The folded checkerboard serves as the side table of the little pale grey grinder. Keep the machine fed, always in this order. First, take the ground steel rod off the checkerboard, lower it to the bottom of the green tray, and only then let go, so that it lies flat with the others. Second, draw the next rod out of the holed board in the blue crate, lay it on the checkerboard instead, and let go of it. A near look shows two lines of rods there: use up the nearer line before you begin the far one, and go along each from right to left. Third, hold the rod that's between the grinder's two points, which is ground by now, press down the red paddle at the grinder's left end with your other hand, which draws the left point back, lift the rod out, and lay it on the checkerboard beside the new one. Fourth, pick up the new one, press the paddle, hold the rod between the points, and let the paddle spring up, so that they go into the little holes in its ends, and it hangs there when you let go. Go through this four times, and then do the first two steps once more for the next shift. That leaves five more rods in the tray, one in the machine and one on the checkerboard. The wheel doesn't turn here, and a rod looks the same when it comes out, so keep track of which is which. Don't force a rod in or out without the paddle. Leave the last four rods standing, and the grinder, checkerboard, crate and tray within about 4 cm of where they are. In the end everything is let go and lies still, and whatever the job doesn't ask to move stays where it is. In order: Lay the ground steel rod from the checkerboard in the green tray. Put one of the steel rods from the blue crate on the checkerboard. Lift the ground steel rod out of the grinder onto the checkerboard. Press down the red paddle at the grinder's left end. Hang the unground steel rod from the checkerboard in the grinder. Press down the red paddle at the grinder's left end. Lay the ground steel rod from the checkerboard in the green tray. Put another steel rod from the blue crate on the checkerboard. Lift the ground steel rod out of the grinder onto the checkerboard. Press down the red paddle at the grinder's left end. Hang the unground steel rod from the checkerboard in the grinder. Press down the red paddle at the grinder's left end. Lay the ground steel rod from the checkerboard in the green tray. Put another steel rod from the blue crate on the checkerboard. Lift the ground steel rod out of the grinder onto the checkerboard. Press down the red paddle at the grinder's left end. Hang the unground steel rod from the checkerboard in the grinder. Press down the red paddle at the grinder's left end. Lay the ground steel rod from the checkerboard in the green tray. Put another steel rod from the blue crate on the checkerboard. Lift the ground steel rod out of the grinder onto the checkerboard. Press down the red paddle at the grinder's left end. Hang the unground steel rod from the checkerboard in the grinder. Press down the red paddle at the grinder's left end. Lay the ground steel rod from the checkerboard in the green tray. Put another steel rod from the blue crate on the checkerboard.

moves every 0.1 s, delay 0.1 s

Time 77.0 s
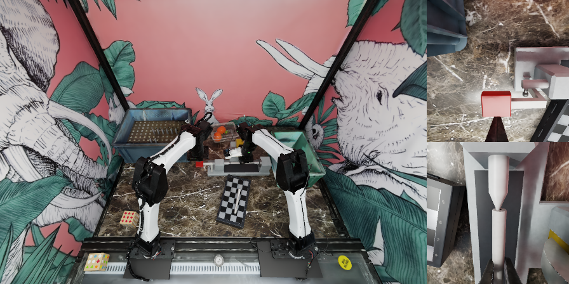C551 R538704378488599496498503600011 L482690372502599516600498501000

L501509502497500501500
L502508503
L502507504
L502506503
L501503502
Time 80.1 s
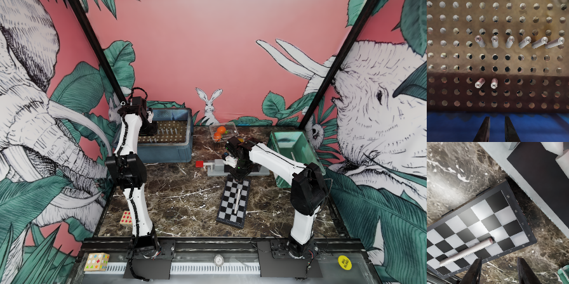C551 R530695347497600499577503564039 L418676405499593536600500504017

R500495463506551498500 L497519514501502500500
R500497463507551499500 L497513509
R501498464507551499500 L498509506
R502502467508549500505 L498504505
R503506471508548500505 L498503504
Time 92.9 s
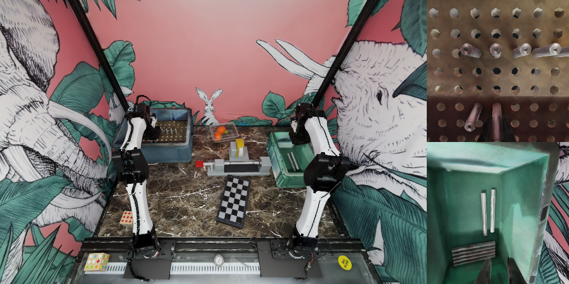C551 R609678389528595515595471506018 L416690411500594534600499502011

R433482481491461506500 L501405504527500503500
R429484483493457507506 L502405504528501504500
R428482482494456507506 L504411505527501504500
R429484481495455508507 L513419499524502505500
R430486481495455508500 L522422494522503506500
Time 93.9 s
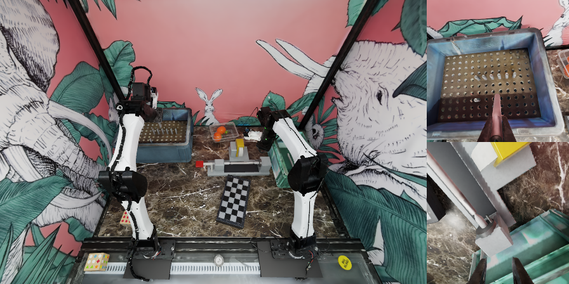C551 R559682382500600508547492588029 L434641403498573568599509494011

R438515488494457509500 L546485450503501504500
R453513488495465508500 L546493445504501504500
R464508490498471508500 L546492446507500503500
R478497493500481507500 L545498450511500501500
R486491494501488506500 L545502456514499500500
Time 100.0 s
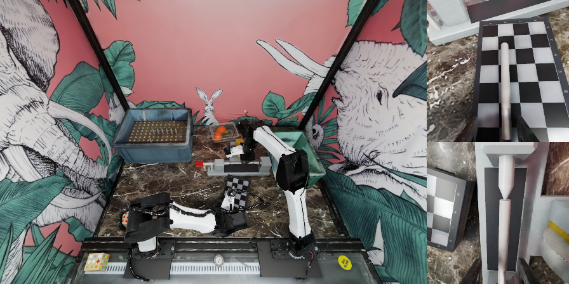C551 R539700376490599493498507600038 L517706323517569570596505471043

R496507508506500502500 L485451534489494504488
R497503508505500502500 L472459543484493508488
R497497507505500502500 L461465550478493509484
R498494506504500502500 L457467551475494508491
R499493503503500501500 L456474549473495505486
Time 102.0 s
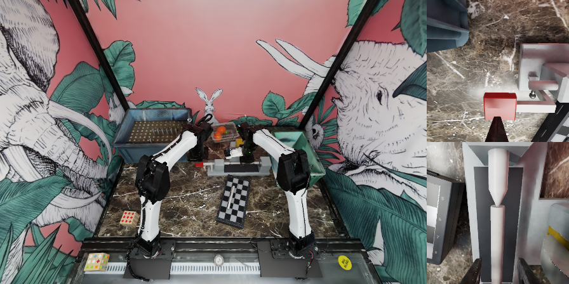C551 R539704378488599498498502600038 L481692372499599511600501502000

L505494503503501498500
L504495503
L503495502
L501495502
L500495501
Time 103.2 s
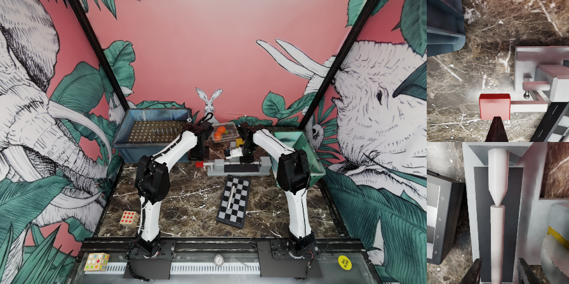C551 R539704378488599498498502600038 L482691373501599514600499501000

hold
hold
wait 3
R500500500500500500462
R500500500500500500462
R500500500500500500483
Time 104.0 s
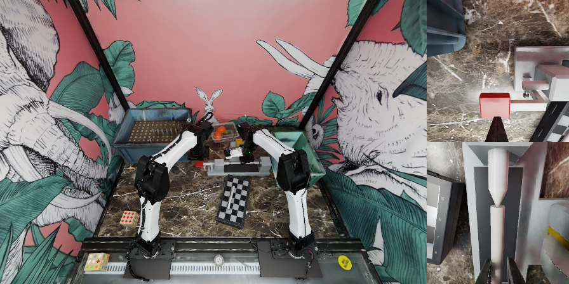C551 R539704378488599497498503600014 L482690373501599514600499501000

R500500502501500500490
R500500502501500500490
R500500502501500500490
L499505499
L499508499
L499512500
L499514501
L497519502
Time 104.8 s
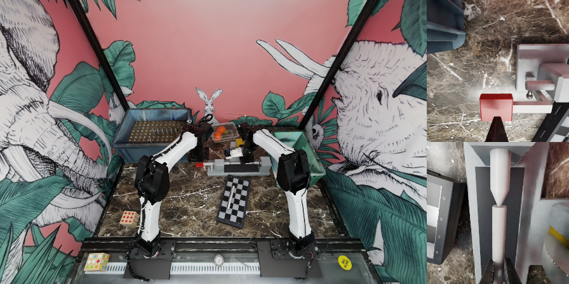C551 R539704377488599497498503600011 L482693372500599513600500501000

L495522503
L494523504
L493523506
L495526506
L494532506
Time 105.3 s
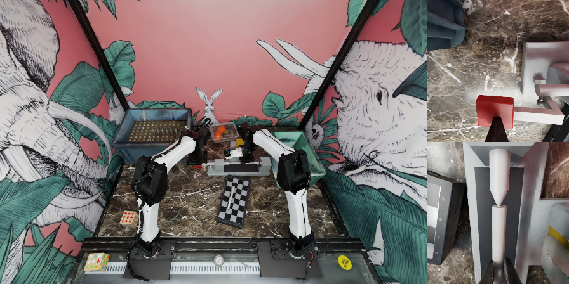C551 R539704378488599497498502600011 L480698371501599514600499501000

L493537506
L495539506
R498499500 L498537506
R496499500 L500535506
R495499500 L503531506
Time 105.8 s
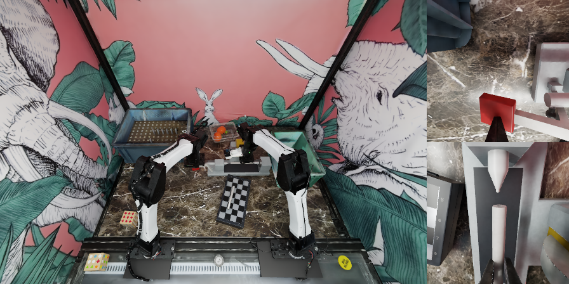C551 R539704378488599498498502600011 L476703371500599515600500501000

R494499500 L505528506
R494499500 L505527506
R494499500 L505527506
R494499500 L505527506
R494499499 L505527506
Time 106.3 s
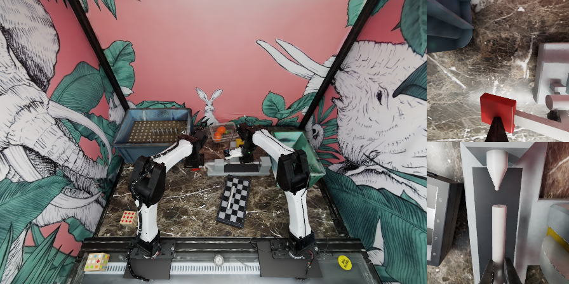C551 R538704378489599499498501600011 L476703371500599515600500501000

R494499499 L505527506
R494499499 L505527506
R495499499 L505527506
R496500499 L505527506
R498502498 L505527506
R499503497497500501490 L505527506
R499504496497500501490 L505527506
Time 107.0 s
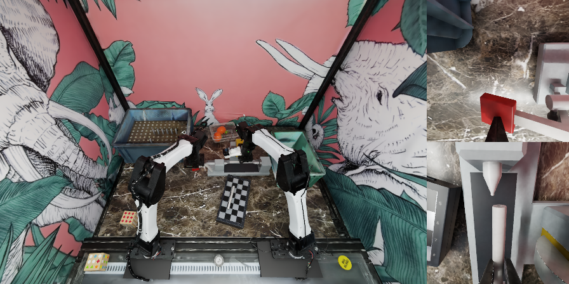C551 R537703379489599500498500600011 L476703371500599515600500501000

R499505497 L505527506
R500504498 L505527506
R500503499 L505527506
R501502499 L505527506
L505527506
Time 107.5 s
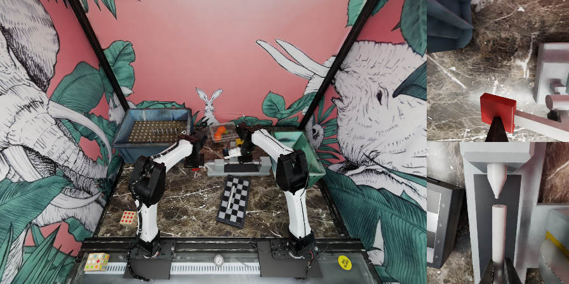C551 R537704378488599498498502600011 L476703371500599515600500501000

L505527506
L505527506
R501493500 L505527506
R501485500 L505527506
R501474500 L505527506
R501466501 L505527506
R501469496499504499490 L505527506
R502476491497508498490 L505527506
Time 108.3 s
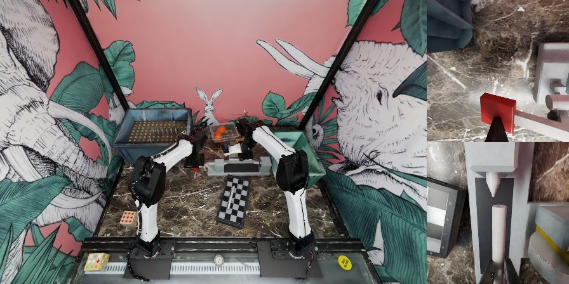C551 R536696379487599500499500600011 L476703371500599515600500501000

R503487481495517497490 L505520506
R502492474495525496490 L506513506
R500493467497533495490 L509501506
R498487464500539494490 L511490506
R497483468504543495490 L515484504
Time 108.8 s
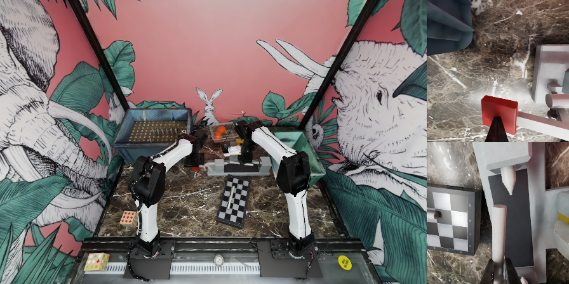C551 R536696369491599492523510597011 L476701372501599516600499501000

R497485471506545495490 L515484500496500501500
R499491472507546495490 L512490496494499503500
R499495473507547495490 L508493495493498503500
R498496473508547496490 L503500495494498503500
R497496475509547497490 L500505496495498503500
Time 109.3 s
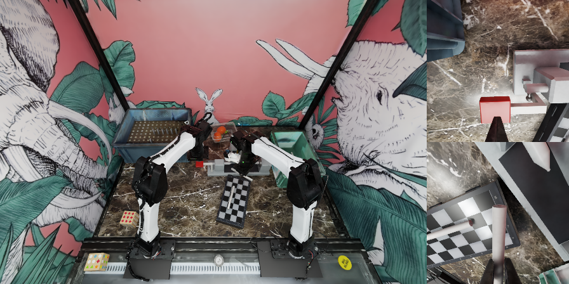C551 R534695353496600494568507573011 L482690374503598518600497500000

R496496475510548497490 L499510497495499503500
R496496476511548498490 L500511499496499502500
R497498476512548498490 L501510501497499502500
R498499476512548499490 L502510501
R498502478513548500490 L501509501
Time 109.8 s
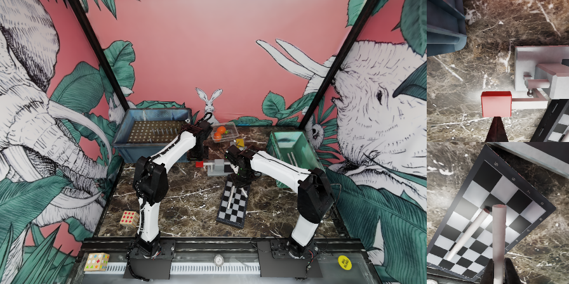C551 R531697338500600499596500529011 L482690373502599515600498501000

R498505481513547501490 L501505501
R498512488513541501490
R499517495512535501490 L500499502
R499519504511525501490
R499519509511516502490
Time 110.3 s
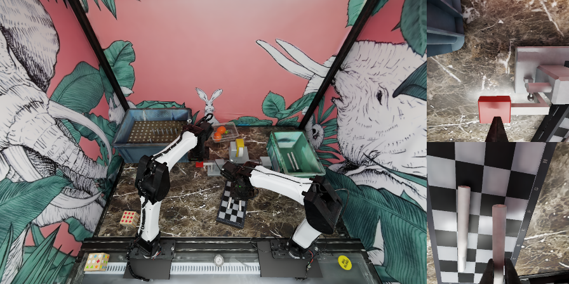C551 R530704327504600503599497483011 L482692373501599514600499501000

R499515512510509502490
R499514512509505501490
R499509512508503500490
R500508511508502499490
R501505509507501498490
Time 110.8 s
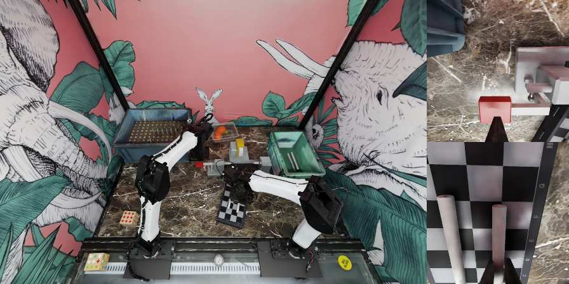C551 R530710328501600507596501472011 L482692373501599514600499501000

R503504507506500498490
R504503506505500497514
R504503505504500497512
R504496505504500497510
R504489505504500497500
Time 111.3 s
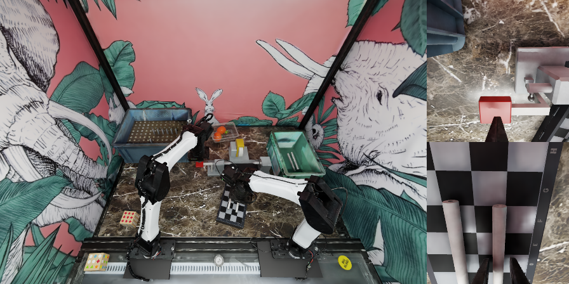C551 R529710329501600509596502472022 L482692373501599514600499501000

R504479504504500497500
R503470505504500498500
R498466506504500499500
R495466507504501499500
R488471507504502498509
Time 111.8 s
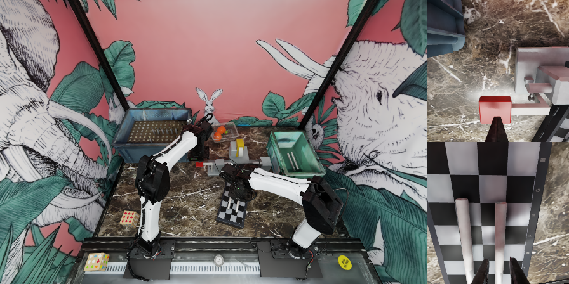C551 R528705329502600509596501472022 L482692373501599514600499501000

R482477508504502498509
R482487508503502497509
R485495507502503496505
R494497506502503496500
R499497505503502497500
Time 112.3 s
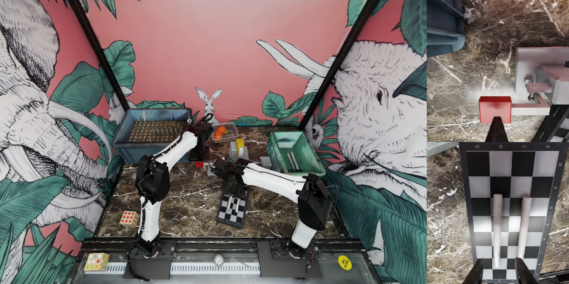C551 R520699332501600510596502471034 L482692373501599514600499501000

R503496504503501497500
R503496504504501497500
R503496505504501498500
R502496505504500498500
R502496505503500498500
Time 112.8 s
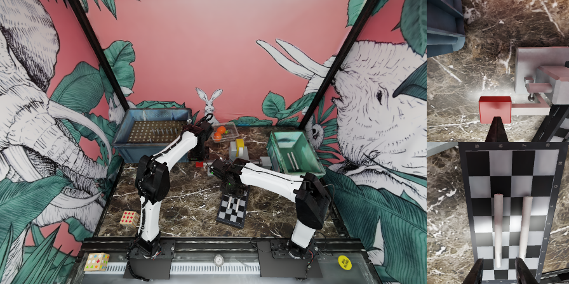C551 R520699332503599510595501469035 L482692373501599514600499501000

R501496504
R500498502
hold
hold
hold
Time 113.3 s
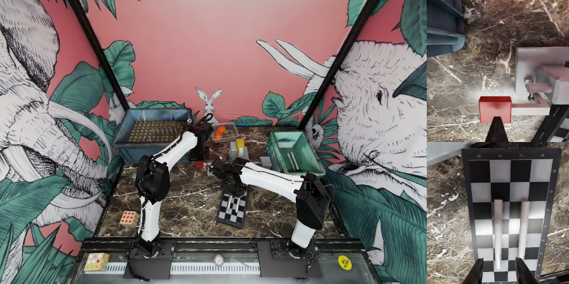C551 R520698333504599513595500469035 L482692373501599514600499501000

hold
R500506500
R499510500
R498518501500499501500
R498525501
R498528501
R497526502500498501500
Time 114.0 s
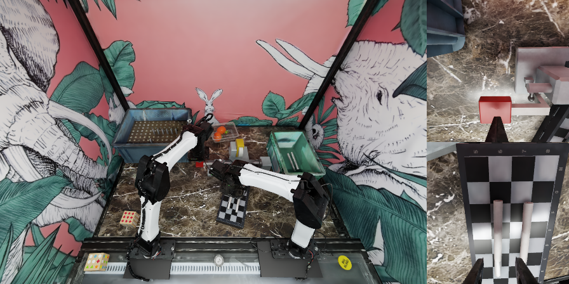C551 R520702333505599512595499469035 L482692373501599514600499501000

R496521502
R497518501
R498515501
R499514500
R500512500
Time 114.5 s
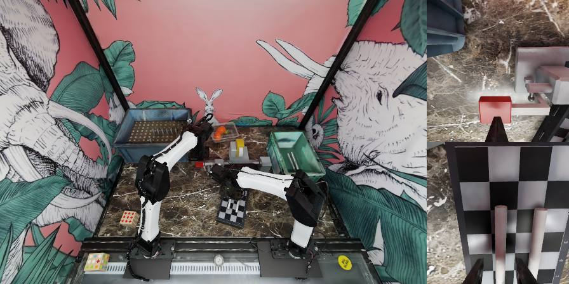C551 R520709333504599513595500469035 L482692373501599514600499501000

R500511499
R500508499
R501506499
R501505498
R502505498
